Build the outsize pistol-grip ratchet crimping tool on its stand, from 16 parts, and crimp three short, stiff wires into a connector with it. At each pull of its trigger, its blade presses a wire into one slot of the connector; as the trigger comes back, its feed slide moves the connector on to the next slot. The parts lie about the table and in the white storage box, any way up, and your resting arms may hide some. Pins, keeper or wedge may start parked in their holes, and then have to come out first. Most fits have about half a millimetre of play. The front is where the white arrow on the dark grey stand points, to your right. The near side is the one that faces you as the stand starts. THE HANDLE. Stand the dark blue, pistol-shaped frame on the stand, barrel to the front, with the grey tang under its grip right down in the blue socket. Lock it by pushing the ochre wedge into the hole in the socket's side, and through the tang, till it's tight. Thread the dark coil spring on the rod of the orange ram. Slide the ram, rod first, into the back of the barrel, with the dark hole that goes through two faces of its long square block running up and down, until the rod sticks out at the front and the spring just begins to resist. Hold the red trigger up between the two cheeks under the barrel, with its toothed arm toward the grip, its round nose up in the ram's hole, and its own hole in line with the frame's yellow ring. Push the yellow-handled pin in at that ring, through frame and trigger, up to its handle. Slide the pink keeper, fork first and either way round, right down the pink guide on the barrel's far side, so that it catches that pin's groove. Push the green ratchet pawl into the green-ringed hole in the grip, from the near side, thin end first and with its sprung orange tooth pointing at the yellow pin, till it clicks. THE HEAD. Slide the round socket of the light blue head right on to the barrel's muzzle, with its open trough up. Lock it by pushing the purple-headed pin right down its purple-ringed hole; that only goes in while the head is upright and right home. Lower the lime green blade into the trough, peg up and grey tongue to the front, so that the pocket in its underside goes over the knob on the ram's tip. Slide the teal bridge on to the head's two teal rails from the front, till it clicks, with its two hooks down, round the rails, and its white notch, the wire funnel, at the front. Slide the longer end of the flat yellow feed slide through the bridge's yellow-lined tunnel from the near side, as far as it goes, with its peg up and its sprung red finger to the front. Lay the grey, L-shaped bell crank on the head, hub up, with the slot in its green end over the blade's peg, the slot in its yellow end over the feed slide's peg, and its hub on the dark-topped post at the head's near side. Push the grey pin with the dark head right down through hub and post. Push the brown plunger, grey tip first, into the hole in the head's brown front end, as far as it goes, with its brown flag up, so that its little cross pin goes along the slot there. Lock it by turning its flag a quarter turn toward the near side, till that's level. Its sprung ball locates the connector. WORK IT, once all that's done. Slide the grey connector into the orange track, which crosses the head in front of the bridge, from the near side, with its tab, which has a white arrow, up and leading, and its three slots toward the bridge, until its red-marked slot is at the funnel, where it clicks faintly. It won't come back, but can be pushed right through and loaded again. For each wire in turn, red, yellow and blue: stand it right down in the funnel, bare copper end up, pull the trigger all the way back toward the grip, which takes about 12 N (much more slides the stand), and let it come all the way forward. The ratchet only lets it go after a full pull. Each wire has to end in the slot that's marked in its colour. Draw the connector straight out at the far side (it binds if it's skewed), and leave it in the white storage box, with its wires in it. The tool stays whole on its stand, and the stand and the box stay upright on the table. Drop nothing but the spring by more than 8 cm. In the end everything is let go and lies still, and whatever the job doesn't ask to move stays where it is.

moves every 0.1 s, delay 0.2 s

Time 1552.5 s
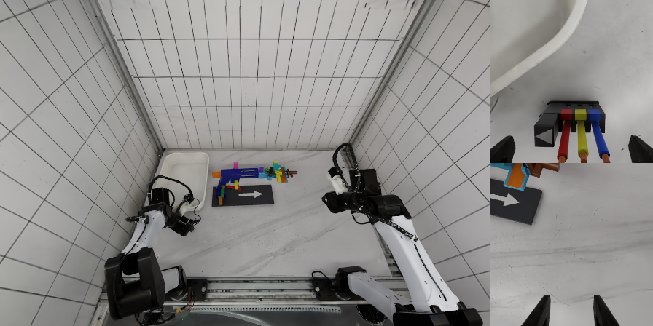C549 R584663352485581557597501525035 L433707343514594530587503450088

R514493507499500500500
R513492507499501500500
R511492506500501500500
R508493504
R507494502500500500500
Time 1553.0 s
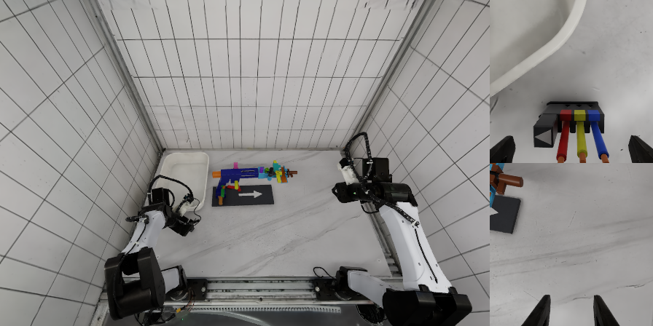C549 R591661357488581557598500520035 L434707343515594531587502450088

R505495502
R505495501500500501500
R505495501
R505495501500500501500
R503496500
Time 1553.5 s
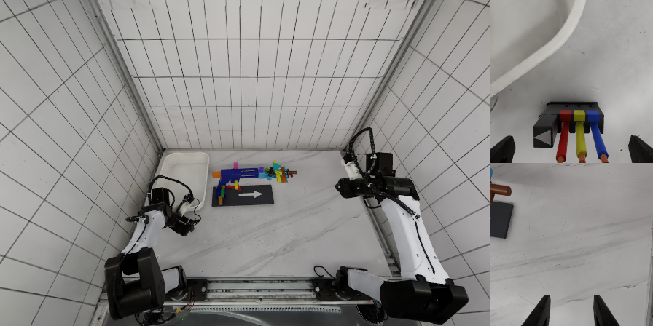C549 R594659360491582557599499517035 L434707343515594531587502450088

R500497498
R499498496
R498498496
R498497496
R498497496
R499497496
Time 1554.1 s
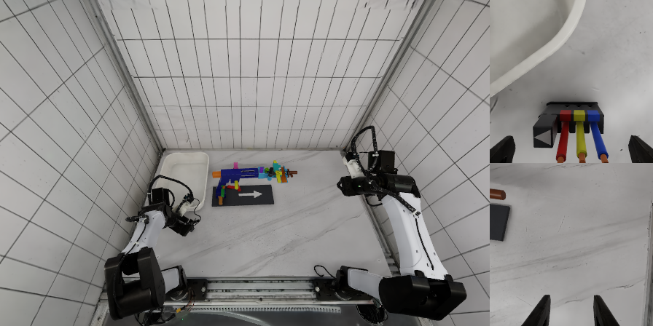C549 R595659360490582557599500517035 L434707343515594531587502450088

R499498497
R499498498
R499498499
R499498499
hold
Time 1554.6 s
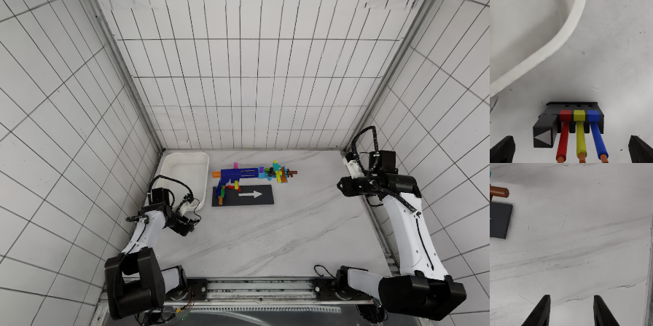C549 R595658360489582556598501518035 L434707343515594531587502450088

hold
hold
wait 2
L500507505
L500513509501500499500
L500516512502500499500
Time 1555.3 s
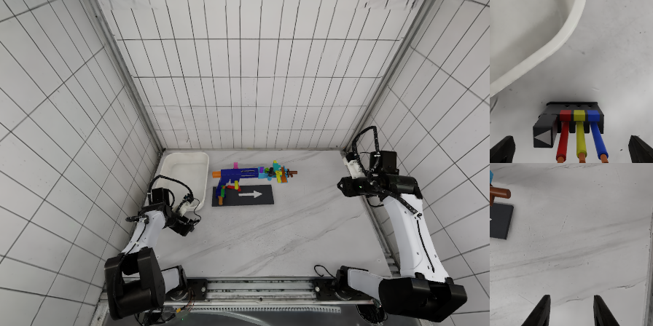C549 R595658359489581557598500518035 L434708343515594530587502450088

L500511512504500499500
L500507511505500500500
L500506508504500500500
L501507505
L502507504501500499500
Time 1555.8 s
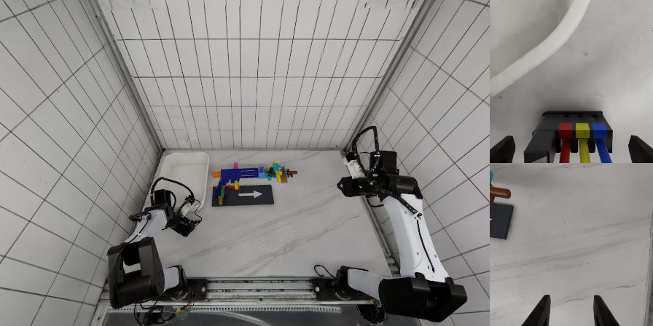C549 R595658359489581557598500518035 L434714344516594530586501450088

L502507504
L502507504500500499500
L502506503
L502503503
L502500503
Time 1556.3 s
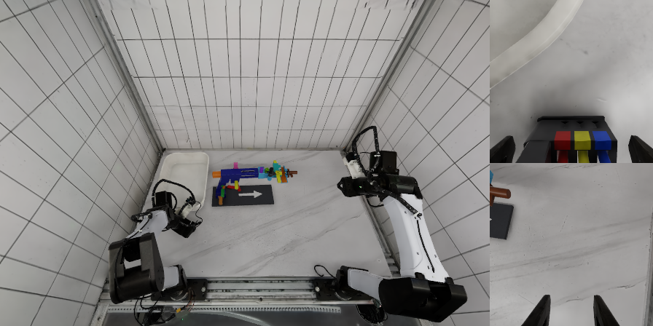C549 R595658359489581557598500518035 L434717344517594528586499450088

L502499504
L501499504
L501499504
L502499503
L502499502
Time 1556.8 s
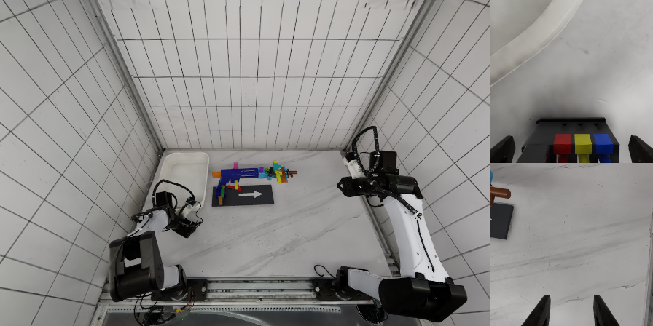C549 R595658359489581557598500518035 L434717344517594529587500450088

hold
hold
hold
L500500500500501500460
L500500500500501500460
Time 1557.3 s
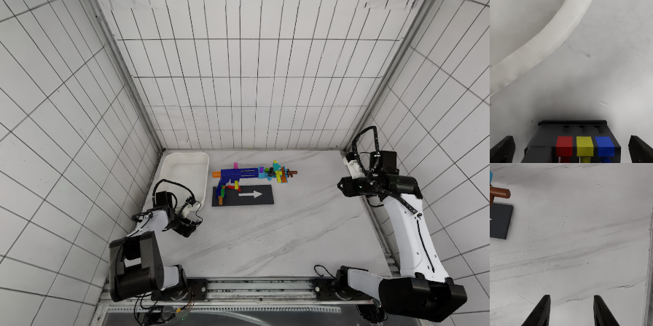C549 R595658359489581557598500518035 L434717345517594529587500450088

L500500500500501501460
L500500500500500501460
L500500500500500501460
L499500500500500501460
L498485500
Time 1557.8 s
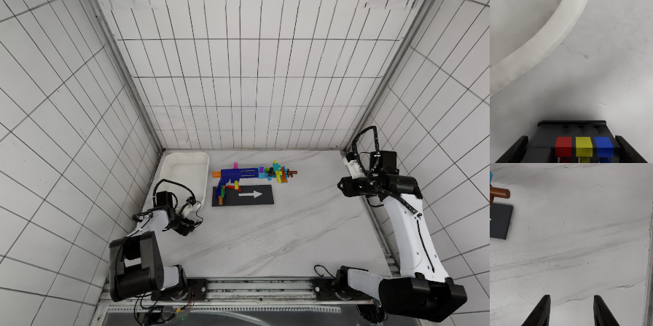C549 R595658360489581557598500518035 L435717345518594529586499450065

L498470500
L498470500
L498475502
L499488499
L499494498
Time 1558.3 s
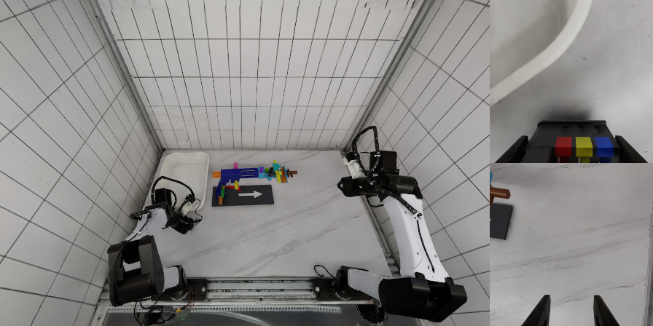C549 R595658360489581557598500518035 L434711345517594530586500450065

L499493501
L498493502
L498492503
L498493504
L498495503
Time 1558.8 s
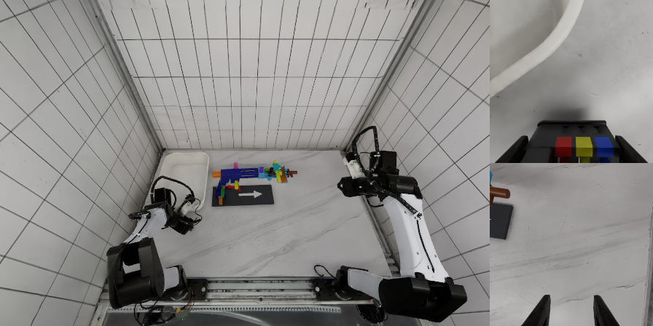C549 R595658360489581557598500518035 L435711344518594528586498450065

L499498502
L499500500
hold
hold
L501490495493496498490
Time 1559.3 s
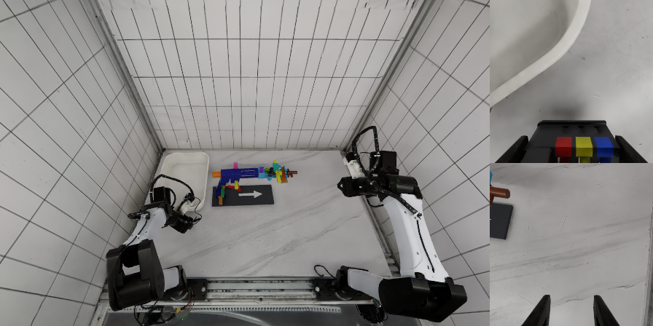C549 R595658360489581557598500518035 L434709344517594529587500450065

L501479490486492497490
L499465502484484497490
L498461510482479496490
L496470518483474496490
L495479521485471497490
L494493518486469498490
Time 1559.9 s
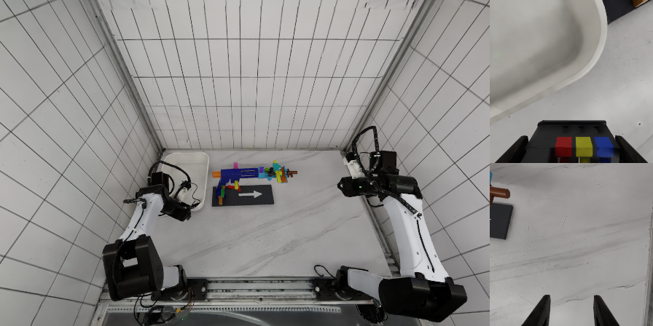C549 R595658360489581557598500518035 L433693353515596524593494465065

L493500516487468499490
L492506515489468500490
L491508516490468501490
L492510516491468502490
L491510517491468503490
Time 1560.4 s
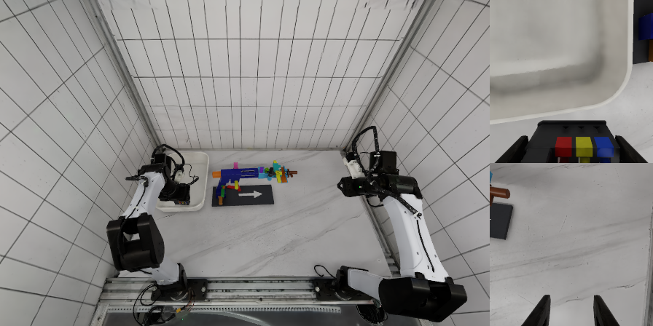C549 R595658360489581557598500518035 L430689363507598518600492504065

L492512516492468503490
L491512516492468504490
L491514514493468504490
L491514515494468505490
L492515514494468505490
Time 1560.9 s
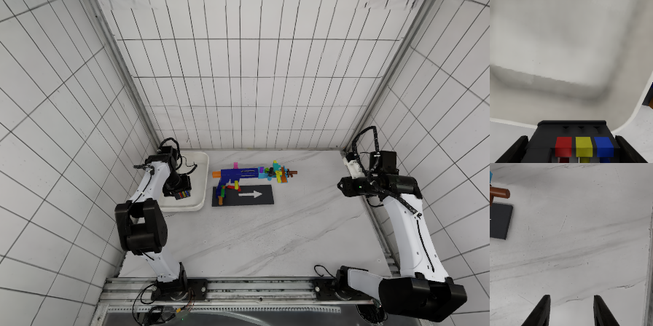C549 R595658360489581557598500518035 L429690371500599514593495536065

L492515515495467505490
L492516515495468506490
L492517513496468506490
L492518512496469507490
L492518512497469507490
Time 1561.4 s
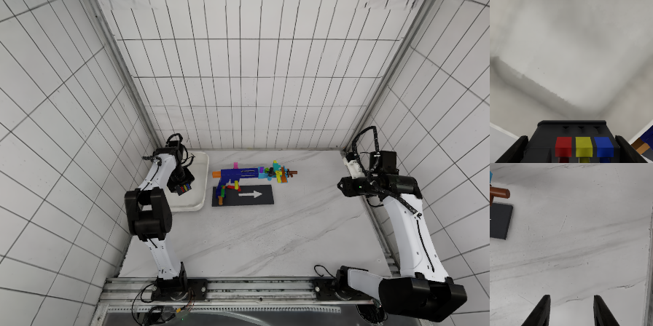C549 R595658360489581557598500518035 L428693379491599510574499567065

L492519512498469508490
L493520512498469508490
L493520511498469508490
L493520511499469509490
L492521509500469509490
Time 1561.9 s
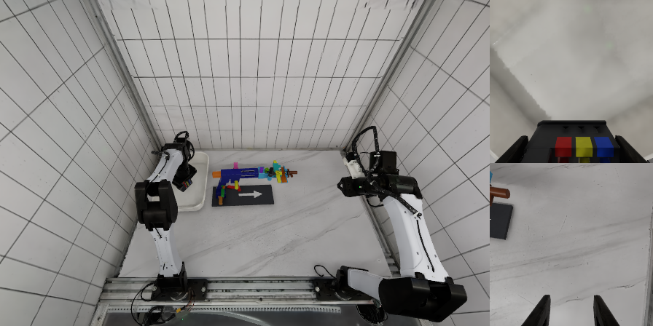C549 R595658360489581557598500518035 L428697388482598508543500590065

L492522507500470509490
L493522507500471509490
L494523508500473510490
L494528506500478509490
L493531503499484508490
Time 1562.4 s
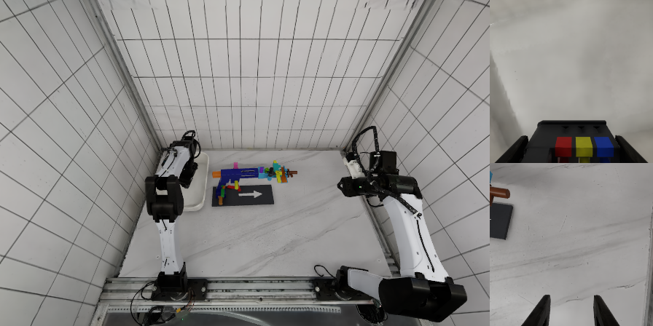C549 R595658360489581557598500518035 L428701395474596507513497599065

L491531501499488506490
L490530501499491506490
L491525498497494505490
L491526493495496505490
L491527490493498505490
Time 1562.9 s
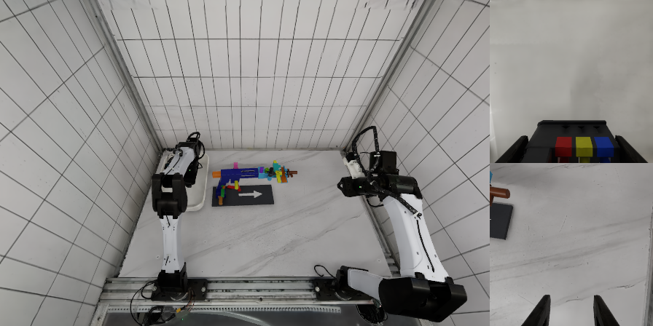C549 R595658360489581557598500518035 L428707398470595508499492600065

L490528489493498505490
L490529488492499504490
L490529487492499504490
L490529487492499504490
L491526488492499504490
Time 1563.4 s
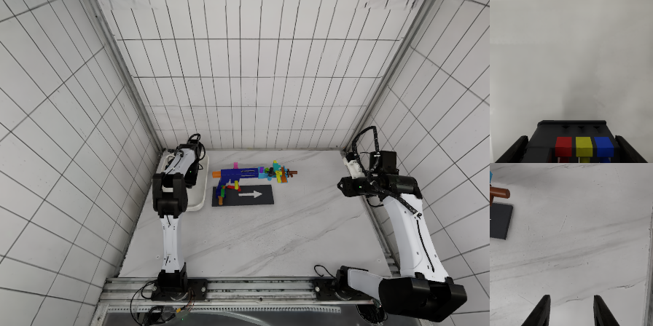C549 R595658360489581557598500518035 L428709398469595507498492600065

L491523489492499504490
L491521489493499504490
L491519489493499504490
L491517489493499504490
L491517488493499504490
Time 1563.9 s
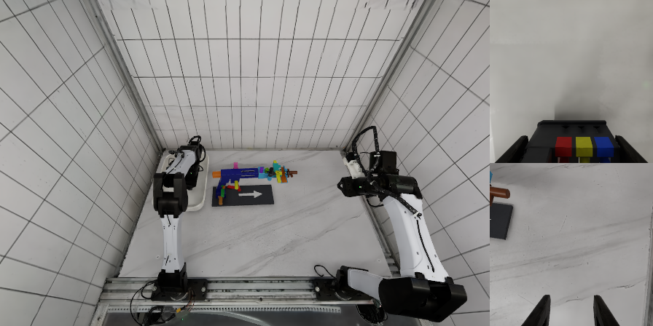C549 R595658360489581557598500518035 L428712398469595506498493600065

L492516489494499504490
L493511491495499503517
L495504496498499502517
L496500499499499501515
L498499499
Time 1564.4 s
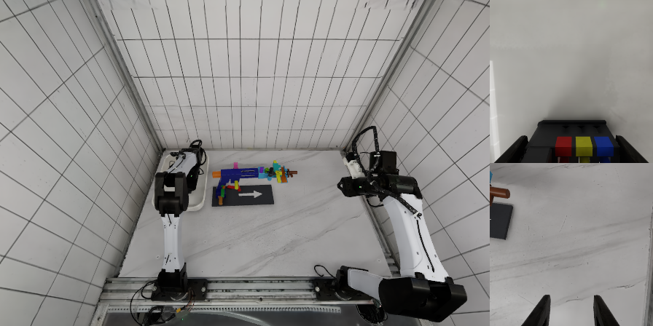C549 R595658360489581557598500518035 L426716395466594501498499600080

hold
hold
hold
L502499501
L502500501
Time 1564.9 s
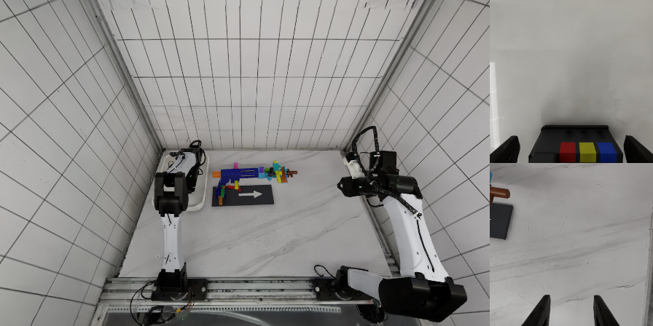C549 R595658360489581557598500518035 L425716394465594500497499600081

hold
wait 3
L504484496498501499500
L507468491496501499500
L509450491499501499500
L510440490501501499500
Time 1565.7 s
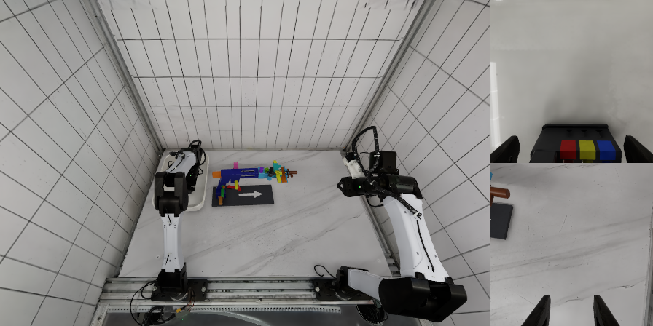C549 R595658360489581557598500518035 L425711395465594499497500600081

L506442470
L502441453
L499448444
L498458448
L498471457
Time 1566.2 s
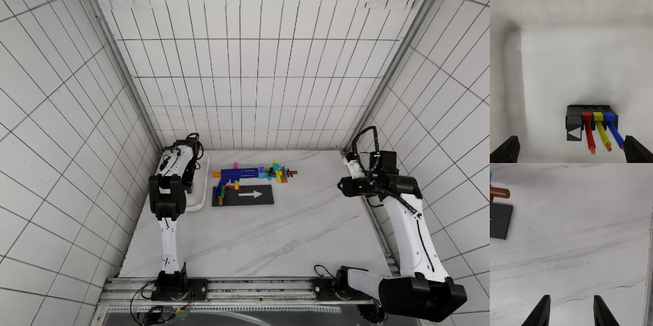C549 R595658360489581557598500518035 L426695384465594498497500600081

L497484468
L496486472
L496486475
L497485476
L498484479
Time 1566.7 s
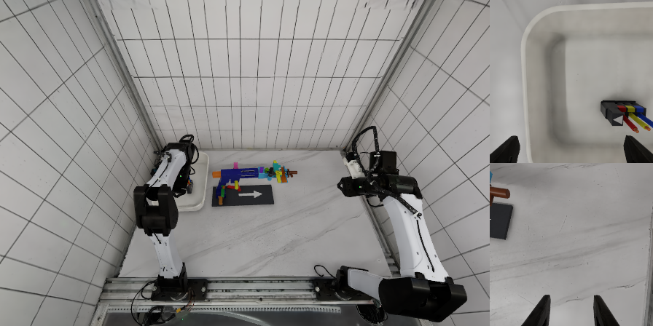C549 R595658360489581557598500518035 L425688372465594498496501600081

L499486481
L499489483
L499491484
L499491484
L499491484
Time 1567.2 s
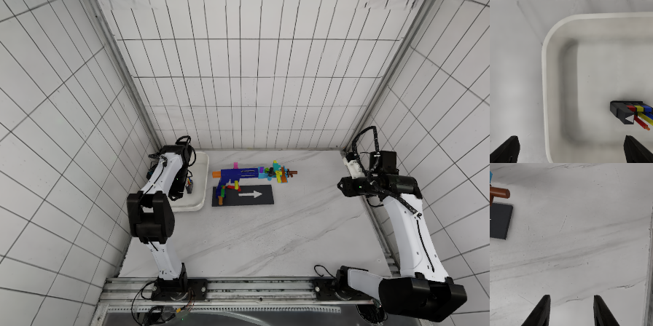C549 R595658360489581557598500518035 L424685367465594499496499600081

L499490484
L499491486
L500493489
L500494491
L500495492
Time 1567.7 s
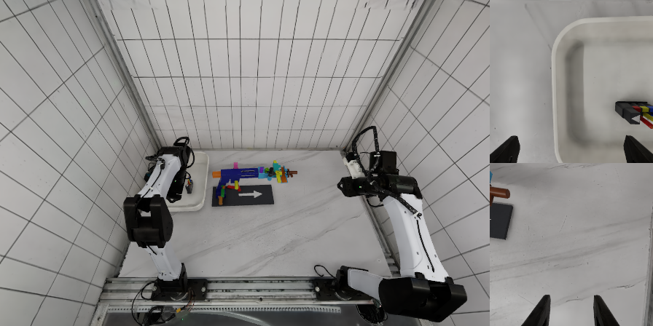C549 R595658360489581557598500518035 L423683364465594499496499600081

L500495492
L500495492
L501495494
L501497497
hold
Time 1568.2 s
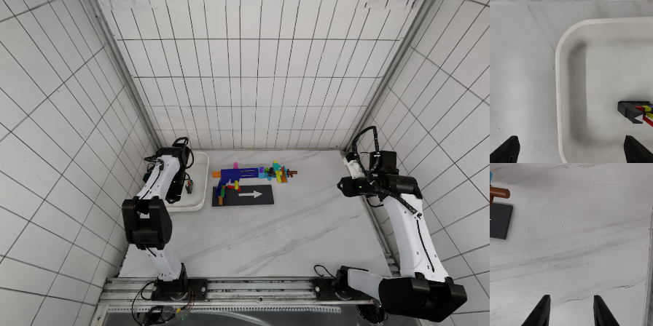C549 R595658360489581557598500518035 L423682363465594500497499600081

hold
hold
hold
hold
hold
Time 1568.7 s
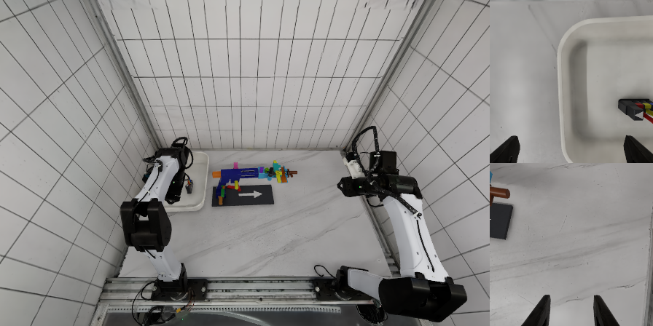C549 R595658360489581557598500518035 L424682362466594500498499600081

hold
hold
hold
hold
hold
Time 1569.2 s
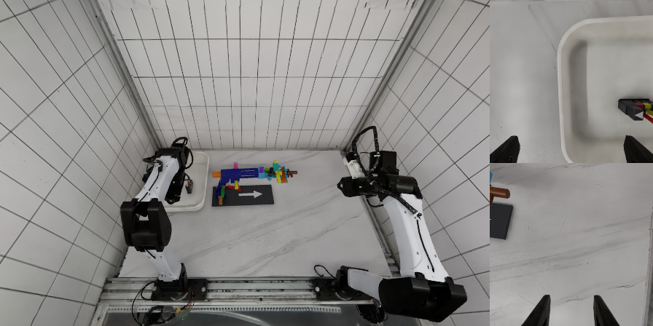C549 R595658360489581557598500518035 L424682362466594500498499600081

hold
hold
hold
hold
hold
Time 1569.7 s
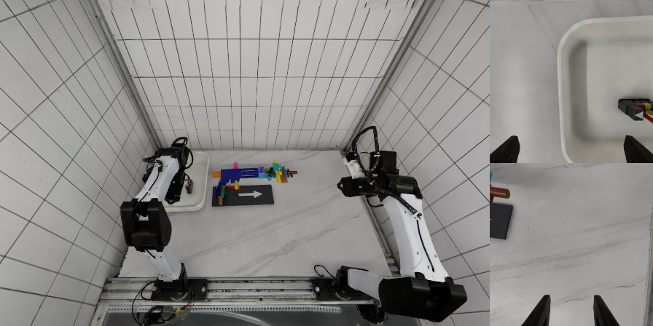C549 R595658360489581557598500518035 L424682362466594500498499600081

done
